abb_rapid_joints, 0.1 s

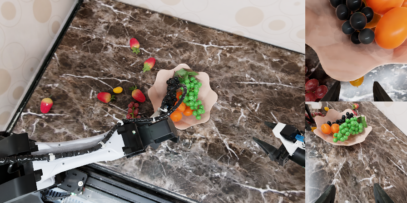R joints -20 94 62 -47 -57 -87, 340 -280 152, 39 76 -53, 92 -37 14, 57. L joints -50 101 57 -25 -14 -31, 263 40 44, 40 -12 -91, -30 -95 0, 47. Camera 156 14 748, 27 9 -96, 33 -94 0
T_ROB_R: MoveAbsJ [-20.0,93.9,62.2,-47.2,-57.4,-86.6], vmax, fine, tool0;
T_ROB_R: g_MoveTo 57.3;
T_ROB_L: MoveAbsJ [-50.1,100.7,56.8,-25.4,-13.6,-31.0], vmax, fine, tool0;
T_ROB_L: g_MoveTo 46.9;

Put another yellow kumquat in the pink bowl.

T_ROB_L: MoveAbsJ [-49.3,104.3,54.0,-17.4,-13.5,-29.8], vmax, fine, tool0;
T_ROB_L: g_MoveTo 46.7;
